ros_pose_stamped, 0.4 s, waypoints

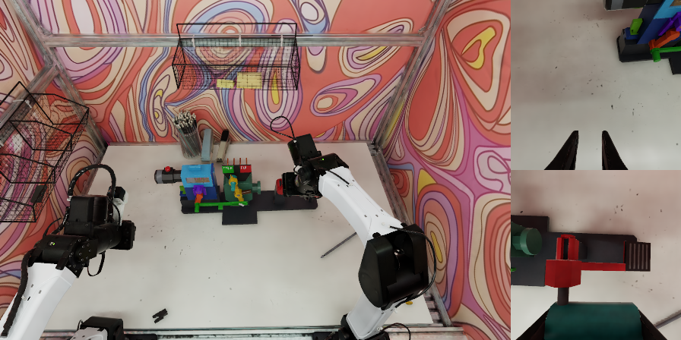R 389 -189 172, 45 4 -89, 6 -100 -2, 66. L 253 285 181, 61 -4 -79, -8 -100 -1, 22. Camera -129 -56 880, 64 0 -77, -1 -100 0
right_pose: {position: {x: 0.3889, y: -0.1891, z: 0.1720}, orientation: {x: -0.972, y: -0.027, z: -0.231, w: 0.015}}
right_gripper: {position: 0.0664}
left_pose: {position: {x: 0.2528, y: 0.2850, z: 0.1805}, orientation: {x: 0.946, y: -0.038, z: 0.323, w: 0.009}}
left_gripper: {position: 0.0219}

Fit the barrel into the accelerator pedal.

right_pose: {position: {x: 0.3897, y: -0.1875, z: 0.1695}, orientation: {x: -0.962, y: -0.020, z: -0.271, w: 0.017}}
right_gripper: {position: 0.0537}
left_pose: {position: {x: 0.2528, y: 0.2851, z: 0.1805}, orientation: {x: 0.946, y: -0.039, z: 0.323, w: 0.008}}
left_gripper: {position: 0.0220}
